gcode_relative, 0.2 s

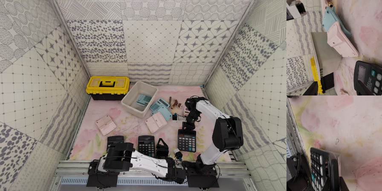R 210 -225 105, -37 28 -89, 87 -24 -44, 12. L 114 -50 136, 93 -4 -37, -37 4 -93, 55. Camera -116 55 883, 64 1 -77, 1 -100 0

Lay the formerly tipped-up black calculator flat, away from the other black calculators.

T1 G91 G1 X0.3 Y0.0 Z-0.2 A0.0 B0.0 C0.0 S0.0
T2 G91 G1 X0.5 Y0.1 Z0.2 A0.0 B0.0 C0.0 S56.0
